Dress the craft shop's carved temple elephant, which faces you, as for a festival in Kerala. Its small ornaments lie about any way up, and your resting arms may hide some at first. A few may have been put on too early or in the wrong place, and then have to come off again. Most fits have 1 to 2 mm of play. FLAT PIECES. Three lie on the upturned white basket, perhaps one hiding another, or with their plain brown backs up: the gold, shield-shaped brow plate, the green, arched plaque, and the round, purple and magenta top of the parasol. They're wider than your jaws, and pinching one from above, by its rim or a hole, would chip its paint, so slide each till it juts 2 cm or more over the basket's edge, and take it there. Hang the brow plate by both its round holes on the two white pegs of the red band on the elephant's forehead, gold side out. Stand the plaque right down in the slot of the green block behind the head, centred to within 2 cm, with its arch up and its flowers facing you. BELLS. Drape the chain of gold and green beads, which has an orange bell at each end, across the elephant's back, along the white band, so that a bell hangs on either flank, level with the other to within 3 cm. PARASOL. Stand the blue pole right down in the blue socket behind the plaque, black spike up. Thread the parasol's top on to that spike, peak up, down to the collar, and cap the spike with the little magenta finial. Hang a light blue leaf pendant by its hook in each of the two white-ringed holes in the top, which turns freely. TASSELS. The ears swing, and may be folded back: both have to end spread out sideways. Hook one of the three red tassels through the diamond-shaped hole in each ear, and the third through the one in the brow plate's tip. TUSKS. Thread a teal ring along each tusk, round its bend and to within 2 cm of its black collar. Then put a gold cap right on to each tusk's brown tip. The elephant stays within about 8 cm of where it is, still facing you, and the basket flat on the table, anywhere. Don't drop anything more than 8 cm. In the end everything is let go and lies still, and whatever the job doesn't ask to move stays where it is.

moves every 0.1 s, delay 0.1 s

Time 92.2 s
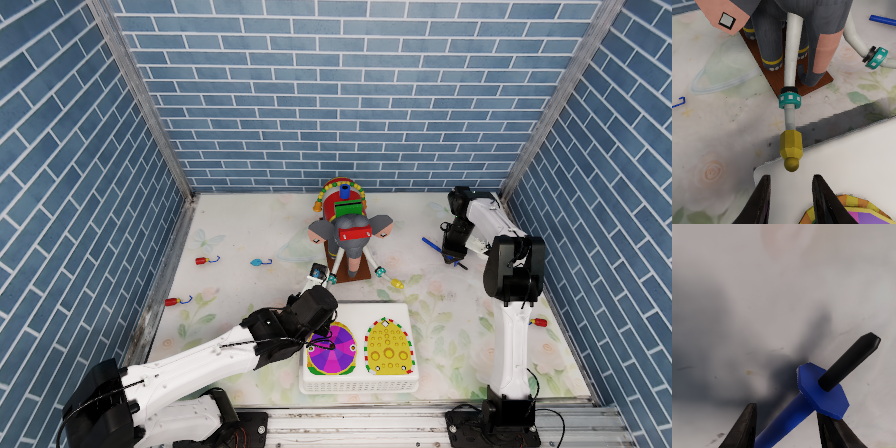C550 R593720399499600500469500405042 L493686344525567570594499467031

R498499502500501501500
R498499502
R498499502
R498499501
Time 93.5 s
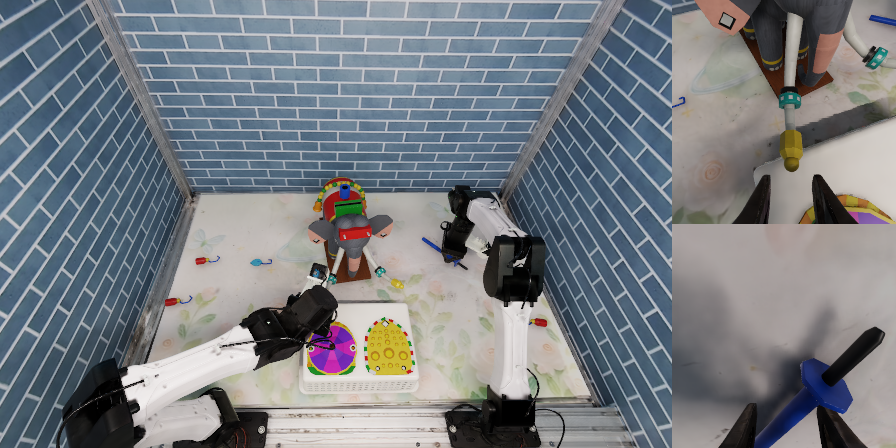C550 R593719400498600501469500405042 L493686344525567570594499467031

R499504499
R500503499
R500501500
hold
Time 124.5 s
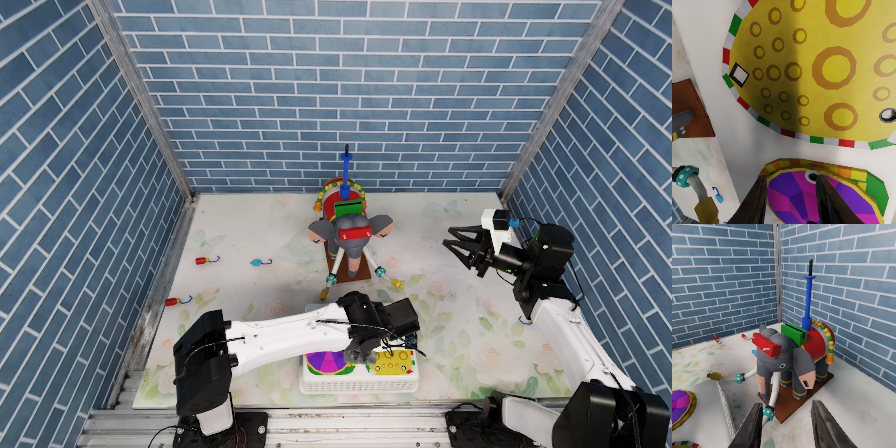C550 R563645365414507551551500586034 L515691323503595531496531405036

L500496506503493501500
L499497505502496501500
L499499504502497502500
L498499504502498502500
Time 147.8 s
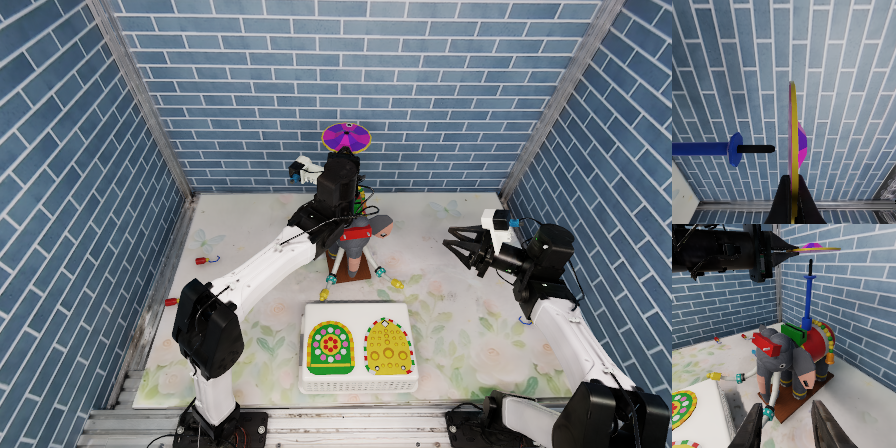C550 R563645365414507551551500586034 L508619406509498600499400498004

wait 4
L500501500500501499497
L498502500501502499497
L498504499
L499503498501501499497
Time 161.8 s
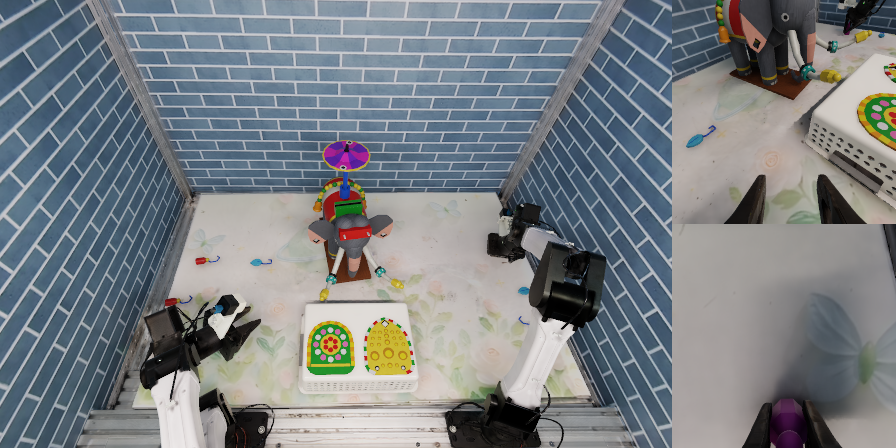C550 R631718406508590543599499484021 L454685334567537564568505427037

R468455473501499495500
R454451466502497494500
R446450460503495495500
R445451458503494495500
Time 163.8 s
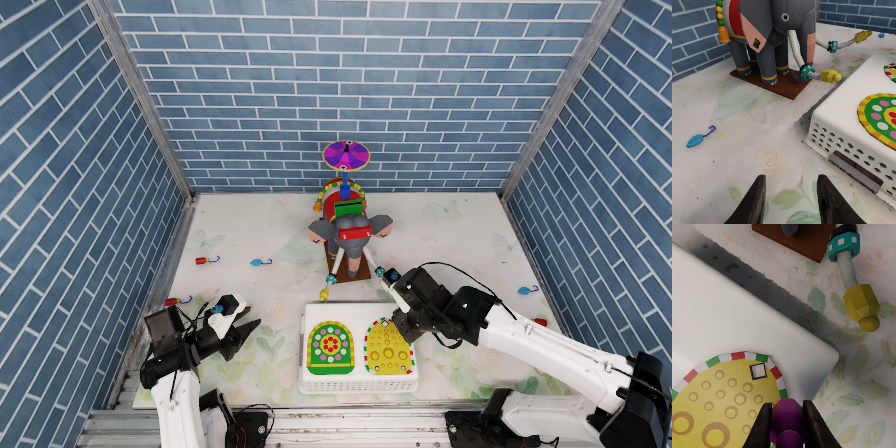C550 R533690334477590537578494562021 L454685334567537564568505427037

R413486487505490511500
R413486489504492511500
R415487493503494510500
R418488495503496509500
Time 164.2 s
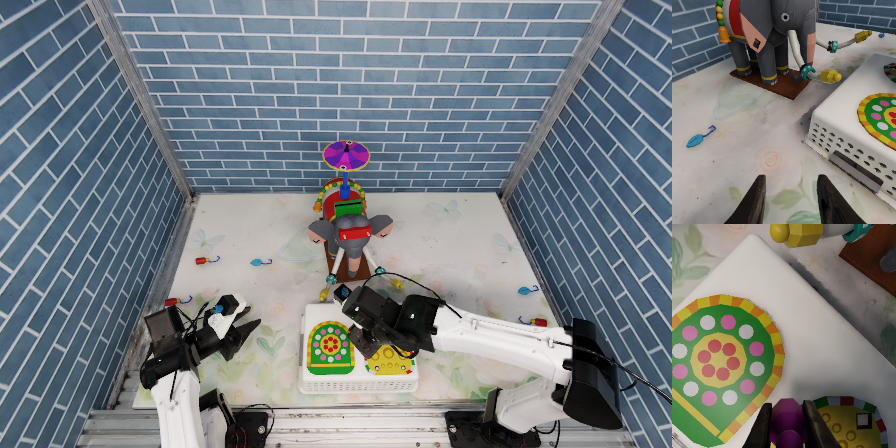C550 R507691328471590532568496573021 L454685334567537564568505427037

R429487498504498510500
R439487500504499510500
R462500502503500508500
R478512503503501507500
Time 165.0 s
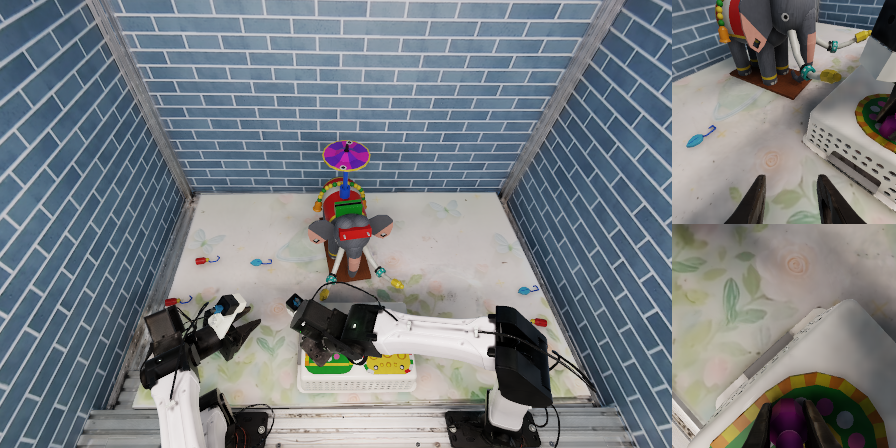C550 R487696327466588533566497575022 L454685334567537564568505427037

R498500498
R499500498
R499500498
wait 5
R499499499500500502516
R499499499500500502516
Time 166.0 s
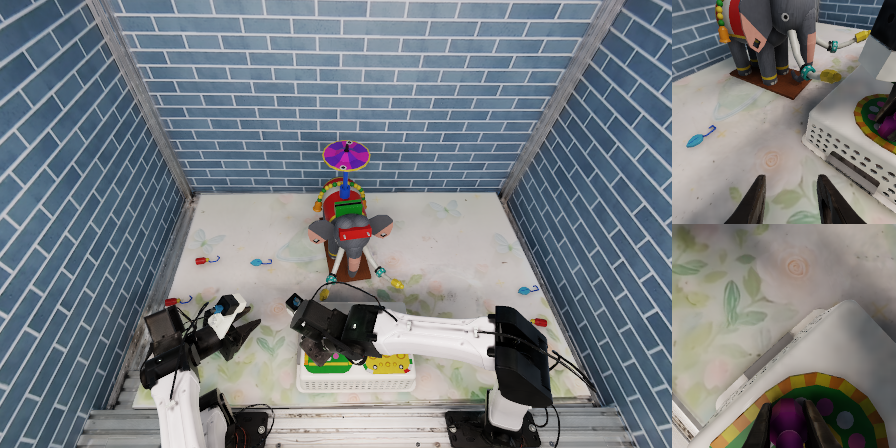C550 R487696327466588533566497575025 L454685334567537564568505427037

R499499499500499503511 L515501496504511498500
R497497499500499503500 L529502492508522496500
R502479495500500504500 L545505485510534491500
R509464490 L555506480511542487500
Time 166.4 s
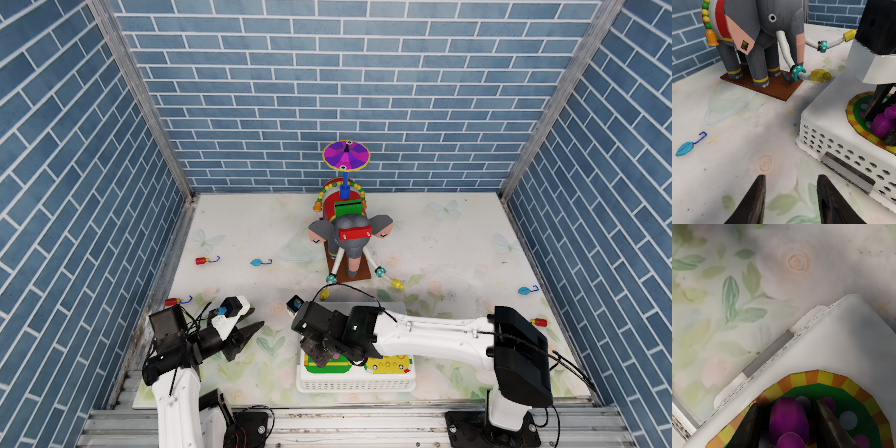C550 R487698326466588532565498576036 L460688333577534554556505417037

R518458489497498505500 L552505479510540485500
R524455490493495508500 L545503480509535485500
R531452500491494518500 L534499485508526486500
R539455509489493524500 L527497488506521488500
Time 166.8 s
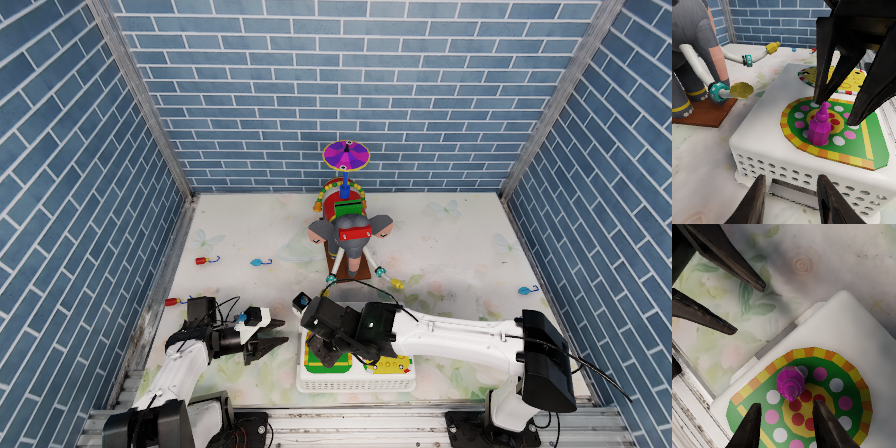C550 R493686323458587526563507577036 L475693327595523521521500402037

R547454517493494529500 L519497490503515490500
R545447521497494534500 L514498491499511492500
R544444524505494535500 L508494495500507494500
R544443527510495535500 L506492497501504495500
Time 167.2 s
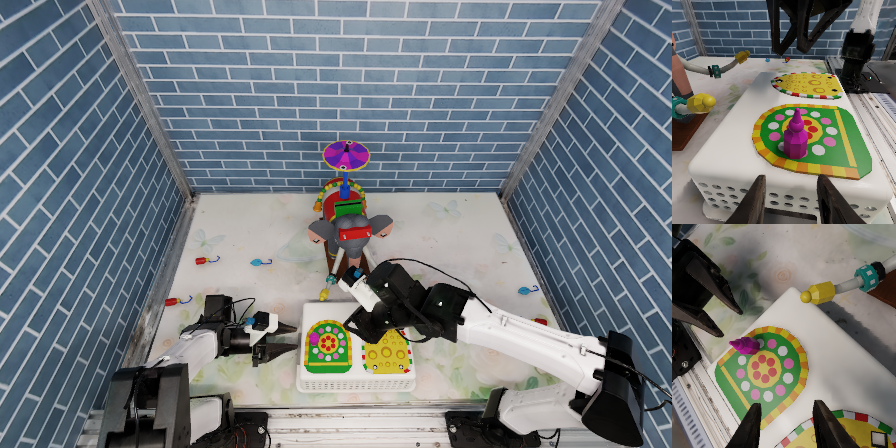C550 R514676333437574523562529573036 L479695324598518509510498400038

R543444528518495533500 L504491499501503496500
R543444528523495532500 L503491499500503496500
R544443528530494528500 L503493497499502496500
R544441528536494525500 L503492497498502496500
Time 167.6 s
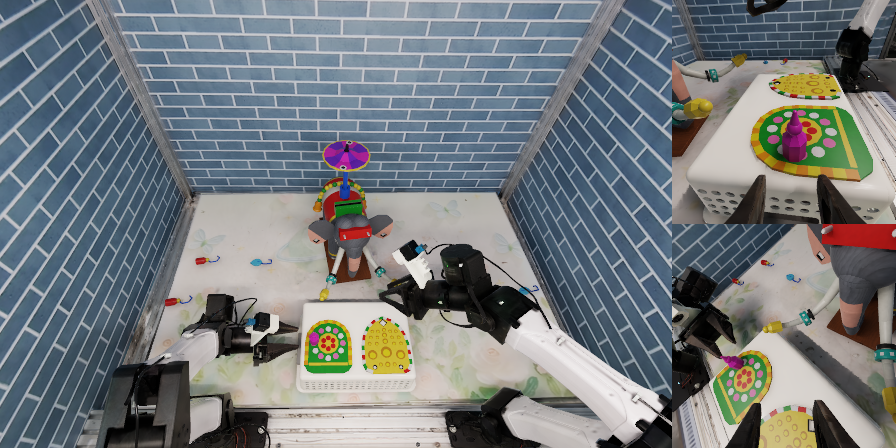C550 R533664345421548538557535574036 L480695324598517509509501400038

R545446529539493519500 L502493497498502496500
R546451529540492514500 L501496498499501497500
R541454526538491508500 L501497499
R536457522535490504500
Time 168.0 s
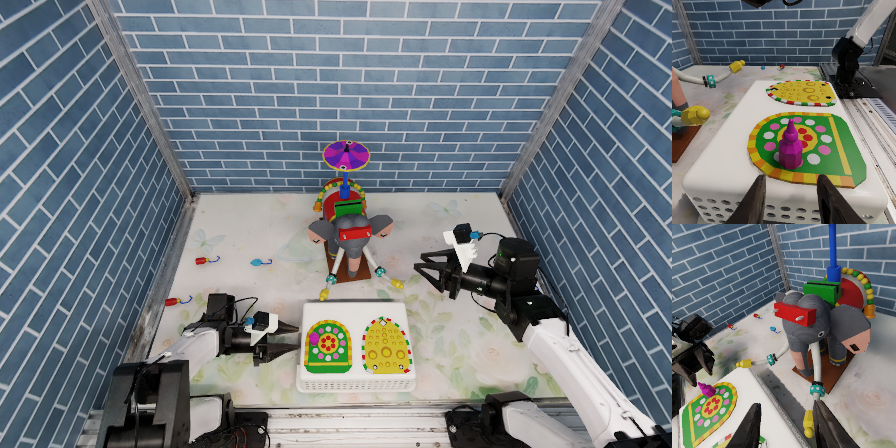C550 R552653358418521553556520580036 L480693323599514507507499400038

R527466515528491501500
R522471511523492500500
R515475508517494499500
R511478508513496499500 L500502500
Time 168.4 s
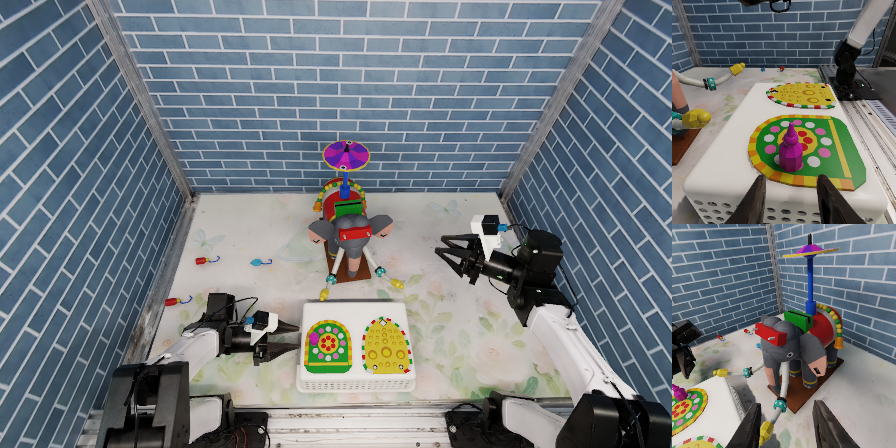C550 R561649364415511552553508584036 L480692324599513507507500400038

R506481504510497499500 L500502499
R503484501508498499500 L500502499
R501485500507498499500
R500486500506499499500
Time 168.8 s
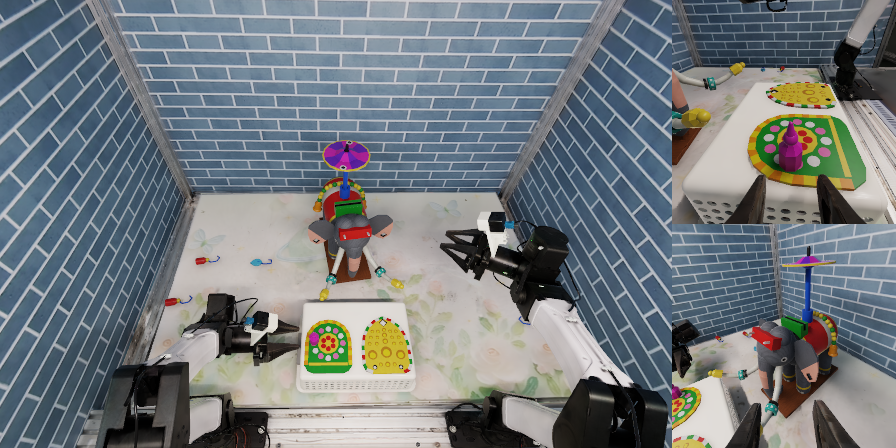C550 R562648365414509551552505586036 L480693324599513507507500400038

R501486500505499499500
R501487500505499499500
R501489500504500499500
R501493500
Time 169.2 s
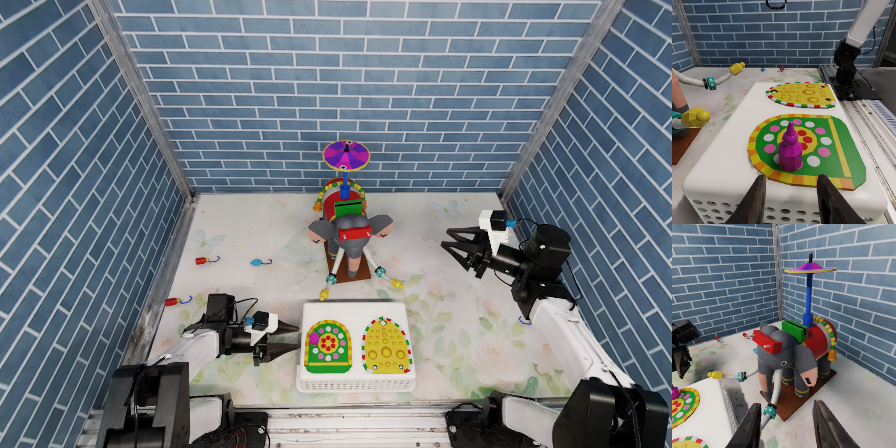C550 R563645365414507551551501586036 L480693324599513507507500400038

R500497500
R500498500
hold
hold
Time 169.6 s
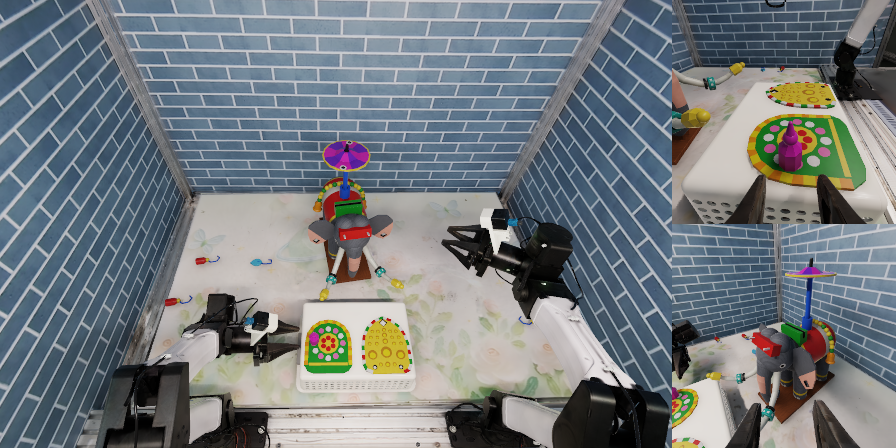C550 R563645365414507551551500586036 L480693323599513507507500400038

hold
L503501504499498501500
L506502509499496502500
L509500509500496502500
L510497513502495502500
L510497514501495501500
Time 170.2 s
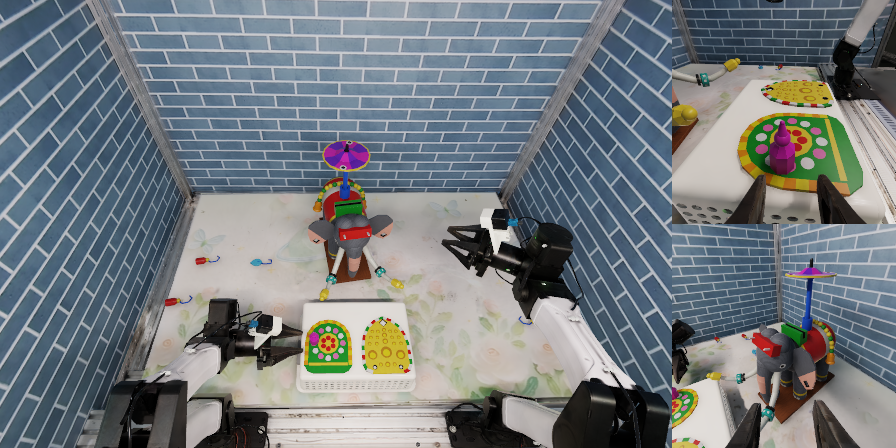C550 R563645365414507551551500586036 L483694322599514507507497400038

L510499514501495501500
L511498514501495500500
L513498513502495500500
L512500509502497500500
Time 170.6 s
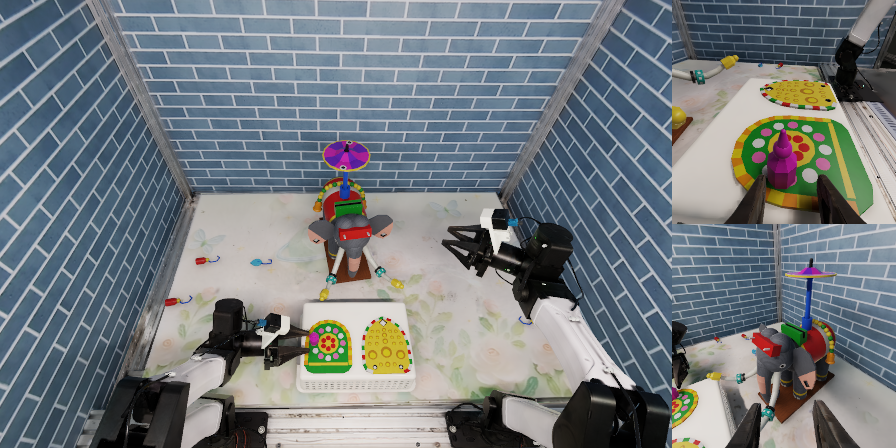C550 R563645365414507551551500586036 L487696322599515506507494400038

L511502506501498500500
L508496509504499500500
L505492510506499499500
L502492510506499500500
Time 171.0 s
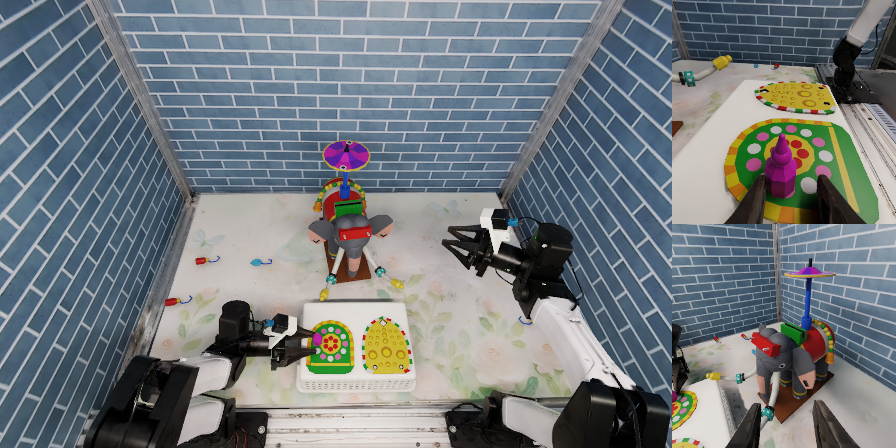C550 R563645365414507551551500586036 L490696322599515504505495400038

L501493511505498500500
L501494510505498500500
L501495509504498500500
L501495509504498500500
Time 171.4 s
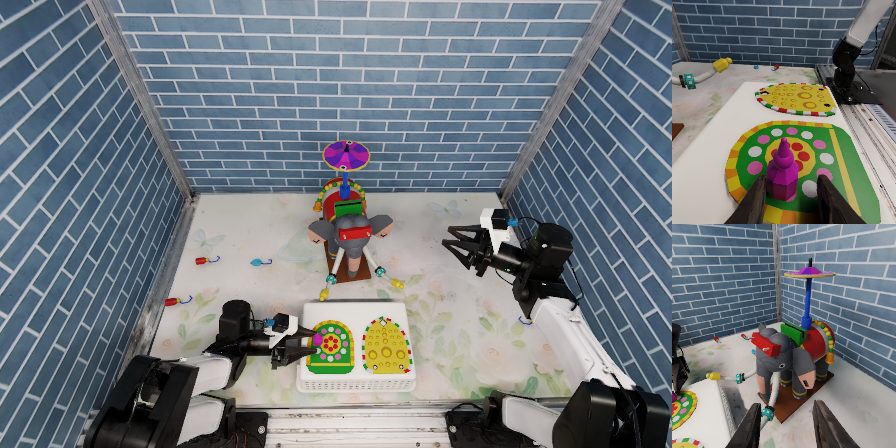C550 R563645365414507551551500586036 L490696322599514504505495400038

L501495509505498500500
L501495509504498500500
L501496507503499500500
L500498504
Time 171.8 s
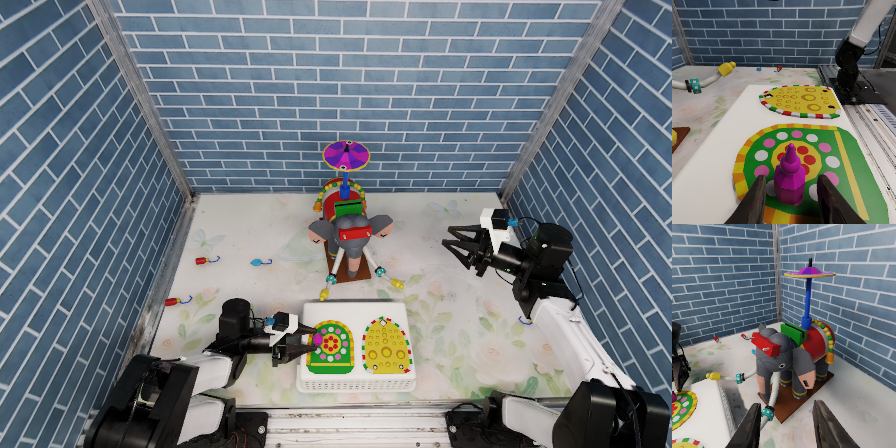C550 R563645365414507551551500586036 L491694324599514506506499400038

hold
hold
hold
L500501500500500500478
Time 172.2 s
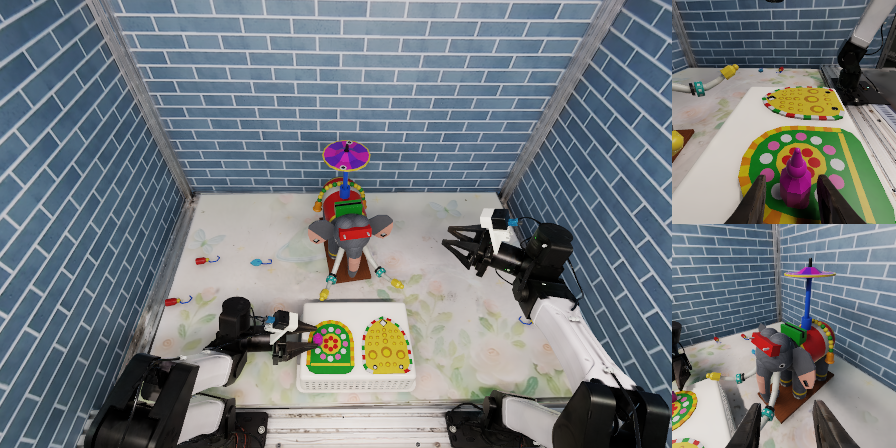C550 R563645365414507551551500586036 L491694324599514506507499400038

L500501499499500500478
L500501499500500500487
L500501499500500500494
L500501499500500500494
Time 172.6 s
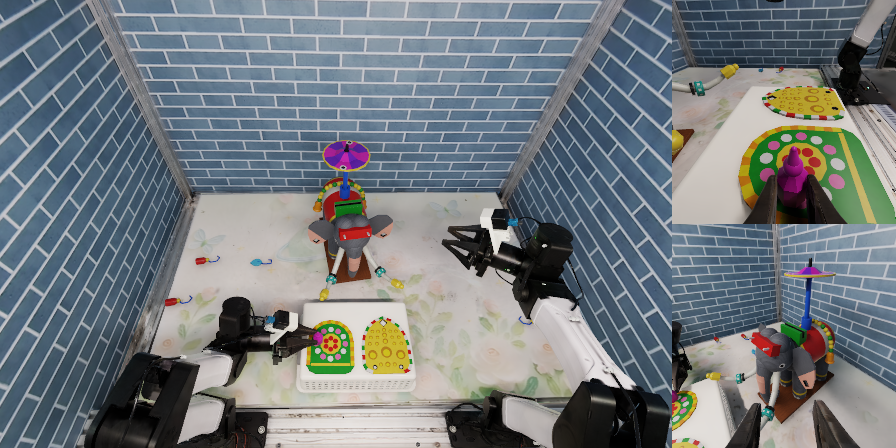C550 R563645365414507551551500586036 L491694324599514506507499400021

L500501499500500500495
L500501499500500500505
L500501499
hold
hold
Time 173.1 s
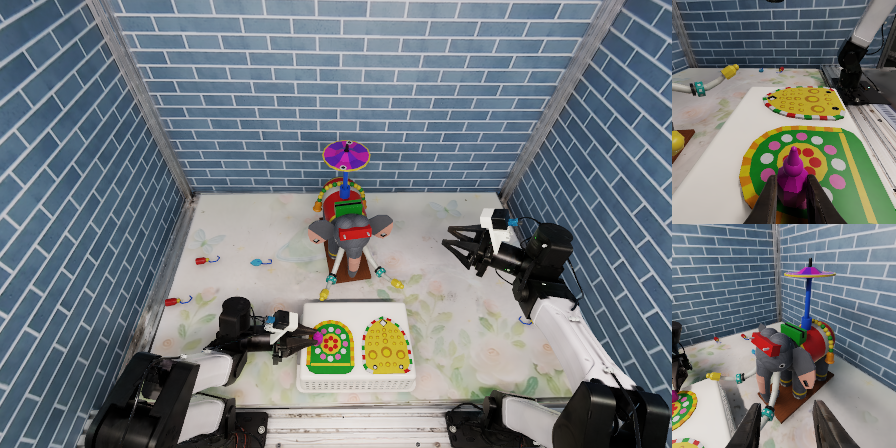C550 R563645365414507551551500586036 L491694325599514507507500400021

L499490499495499501500
L498479498490498503500
L500467512492493505500
L502463527493488506500
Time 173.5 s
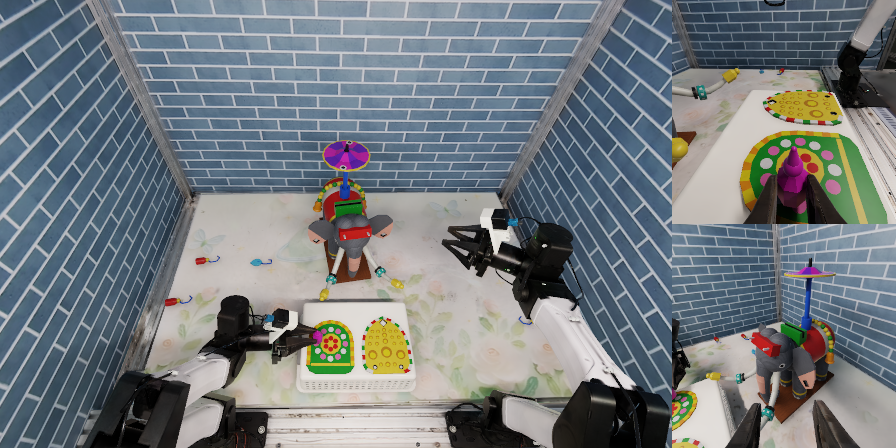C550 R563645365414507551551500586036 L491686325599514509508502400021

L504468542489483509500
L505469553487479510500
L506459559490477510500
L506454560493476509500
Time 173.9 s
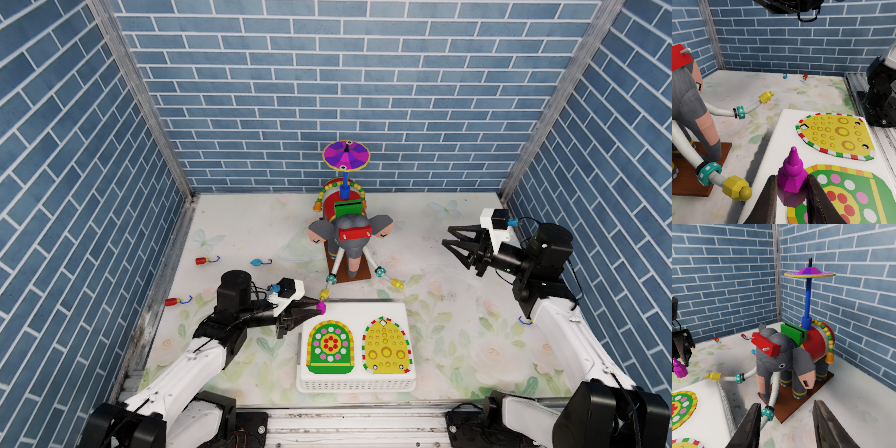C550 R563645365414507551551500586036 L494672340595521523524500403021

L505452558494476507500
L503451558495476506500
L502450558495475505500
L502448558496475504500
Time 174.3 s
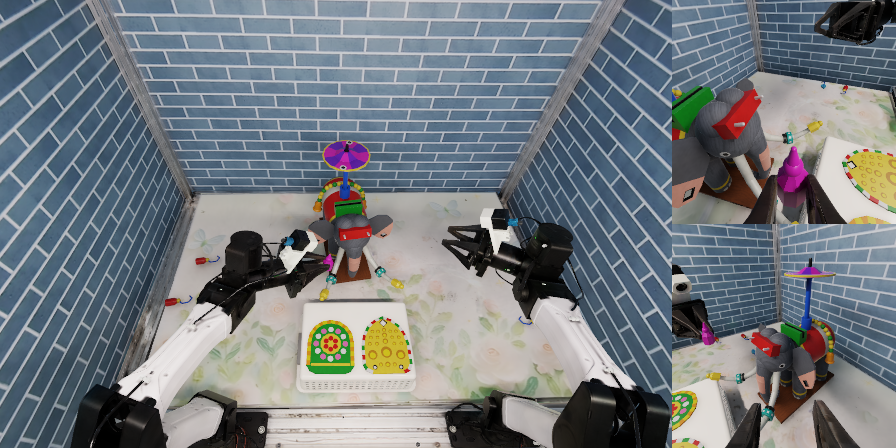C550 R563645365414507551551500586036 L497654359587526542544502410021

L502447558497474503500
L501448558498473502500
L500450559498472501500
L499451560499471500500
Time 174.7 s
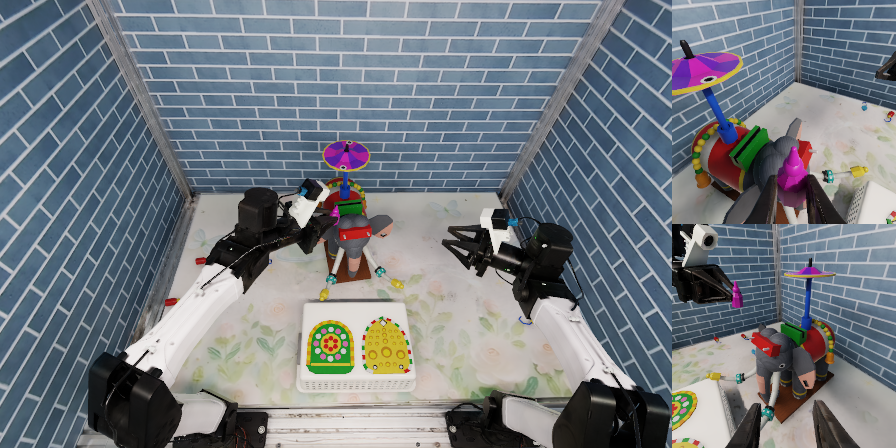C550 R563645365414507551551500586036 L501636377574527561563504422021

L498452562499470498500
L498453563500469497500
L498458564501469495500
L499462564502468494500
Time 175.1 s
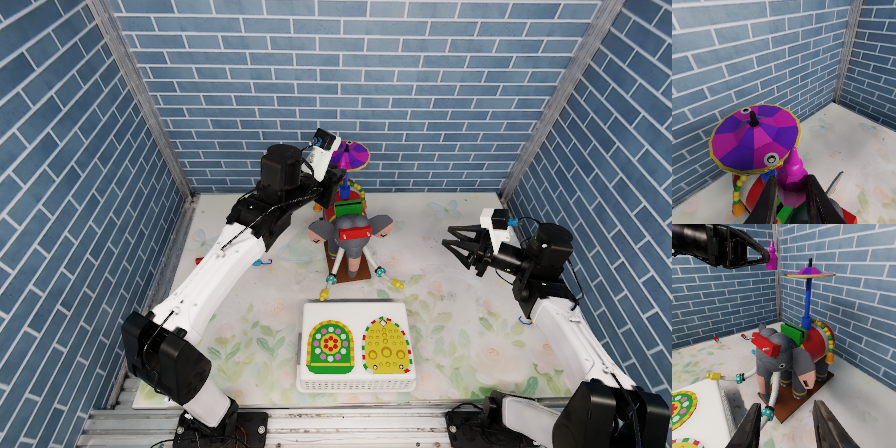C550 R563645365414507551551500586036 L505619397557522579581504441021

L501471557503473493500
L503477550504477492500
L501493534503484494500
L501502523504490495500
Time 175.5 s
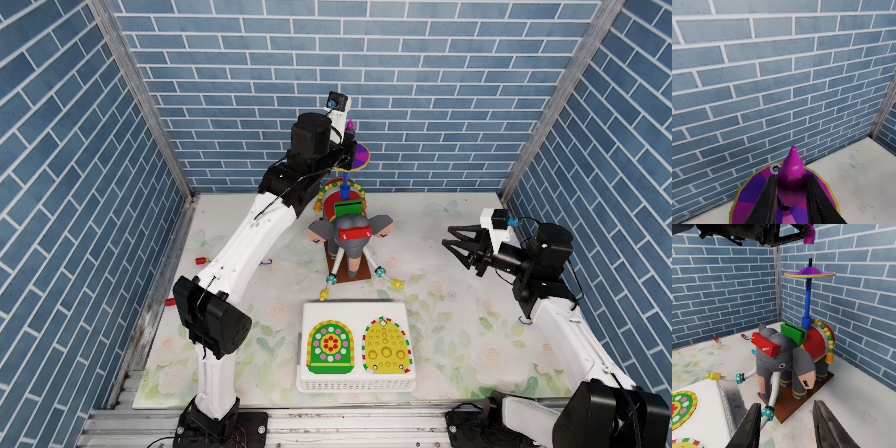C550 R563645365414507551551500586036 L509612415540514591591500460021

L498511510501494498500
L499511505501497499500
L499506502
L498496499502499498500
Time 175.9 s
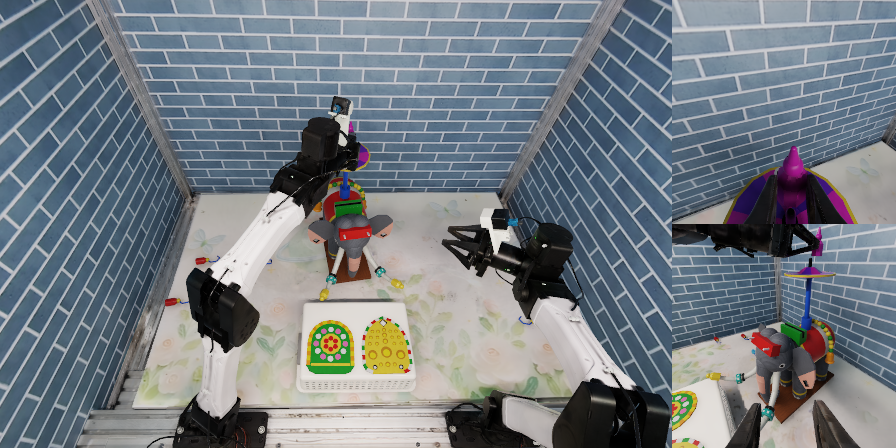C550 R563645365414507551551500586036 L510620418536518591593501463021

L497486498504499497500
L497484497504499497500
L497484497504499497500
L497485497504499497500
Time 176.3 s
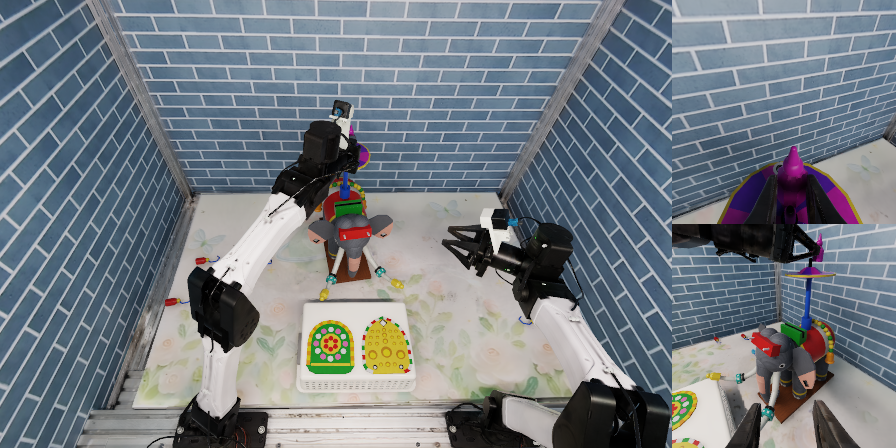C550 R563645365414507551551500586036 L510620418536518591593500463021

L497486497503499498500
L497488497503499498500
L497490496
L498491496
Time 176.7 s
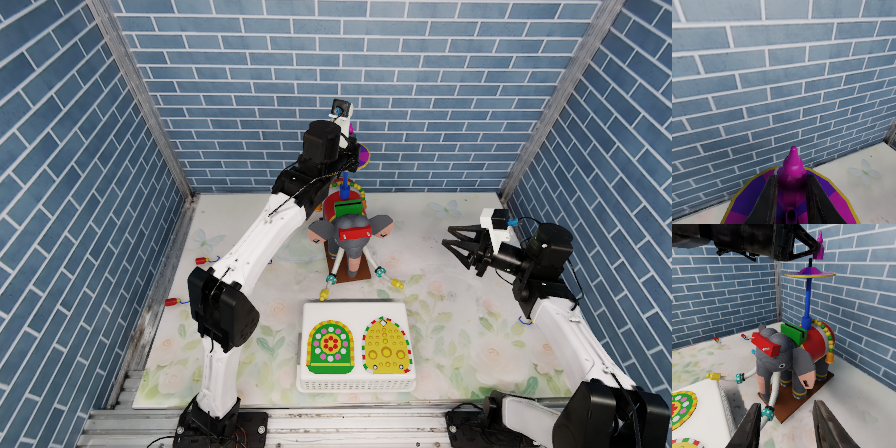C550 R563645365414507551551500586036 L510618418536515592593500464021

L499493497
L500498499
L501502501
L501504501
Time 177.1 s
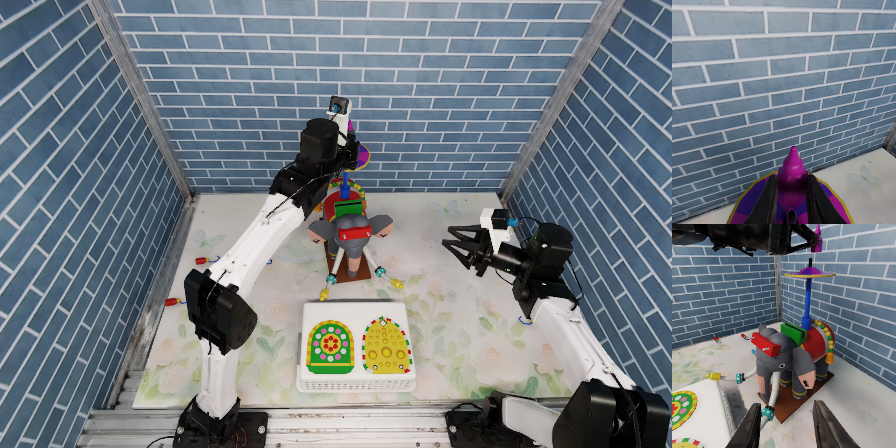C550 R563645365414507551551500586036 L509616417536513592593499464021

L501503501
L501504501
L500503501
L500503501
L500503501
L500503501
L500503501
L500503501
L500503501
L501503501
L501503501
L498501498500498500500
L496499495501497499500
L496501493501496498500
L495497491502497498500
L496496492502498498500
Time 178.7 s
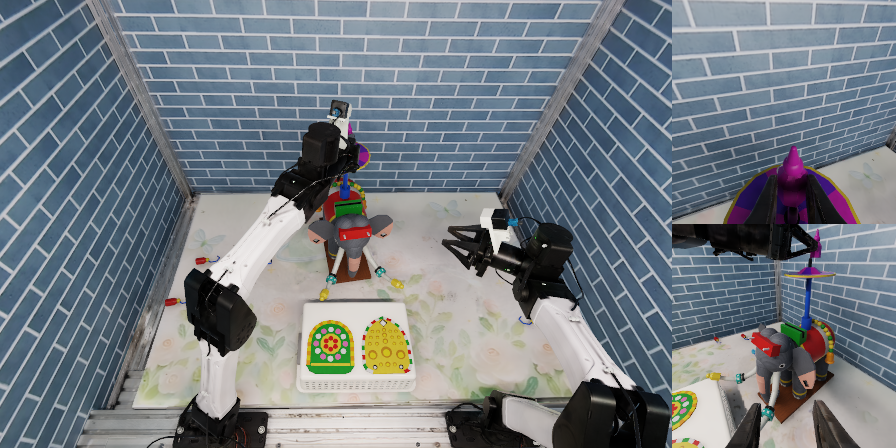C550 R563645365414507551551500586036 L509618416534514593594499466021

L497499495501499499500
L498499497
L499499497
L499499497
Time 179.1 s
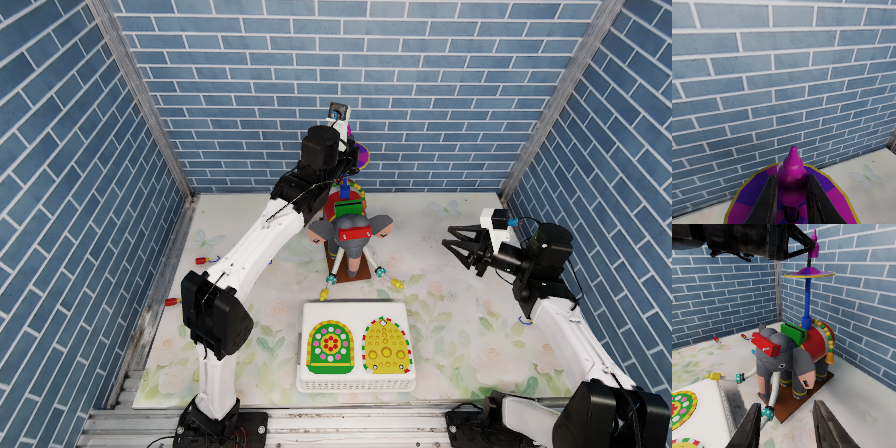C550 R563645365414507551551500586036 L508618416533513593594499467021

L499499497
L499499496
L499499496
L499499497
L499499498
